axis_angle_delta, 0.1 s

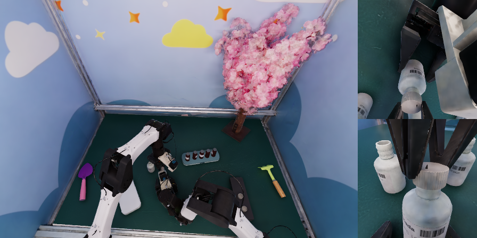R 305 83 15, 88 36 -31, 37 -93 0, 54. L 336 87 82, -30 -7 -95, -74 65 19, 22. Camera -56 -1 860, 68 0 -73, -1 -100 0

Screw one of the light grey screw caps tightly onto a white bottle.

right position: -0.4 -1.1 1.3; rotation: 0.16 -0.40 -0.90 3.8; gripper: 5.4
left position: 0.0 -0.1 0.0; rotation: 0.17 0.08 0.98 5.6; gripper: 0.0
